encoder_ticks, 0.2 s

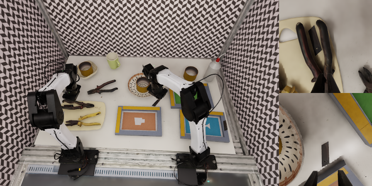R joints 34 116 93 -64 9 71, 346 -108 77, 12 -11 -99, -62 -79 2, 28. L joints 7 96 68 -55 -15 -71, 310 392 85, 6 27 -96, 98 -17 2, 3. Camera -191 -28 926, 55 3 -84, 4 -100 -1
2430,3370,3107,1317,2146,2854,28,2133,3137,2821,1420,1877,1239,3

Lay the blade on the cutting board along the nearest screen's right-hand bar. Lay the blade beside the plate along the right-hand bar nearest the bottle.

2430,3370,3107,1317,2146,2854,28,2169,3152,2832,1403,1855,1215,0
